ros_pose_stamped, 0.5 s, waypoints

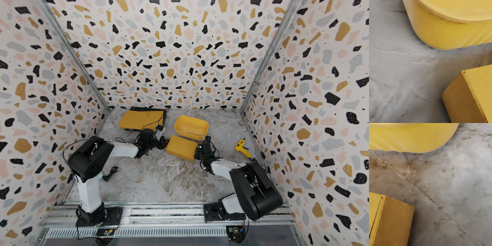R 325 -224 36, 68 4 -73, -16 -97 -21, 52. L 418 9 42, 58 -61 -54, -62 -76 20, 52. Camera -62 -91 791, 64 -3 -77, -3 -100 2
right_pose: {position: {x: 0.3253, y: -0.2241, z: 0.0364}, orientation: {x: -0.923, y: 0.112, z: -0.361, w: 0.068}}
right_gripper: {position: 0.0518}
left_pose: {position: {x: 0.4183, y: 0.0088, z: 0.0424}, orientation: {x: 0.841, y: -0.247, z: 0.416, w: 0.242}}
left_gripper: {position: 0.0520}

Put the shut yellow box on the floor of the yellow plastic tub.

right_pose: {position: {x: 0.3330, y: -0.2180, z: 0.0420}, orientation: {x: -0.918, y: 0.117, z: -0.369, w: 0.082}}
right_gripper: {position: 0.0519}
left_pose: {position: {x: 0.4137, y: 0.0012, z: 0.0421}, orientation: {x: 0.837, y: -0.258, z: 0.411, w: 0.253}}
left_gripper: {position: 0.0524}
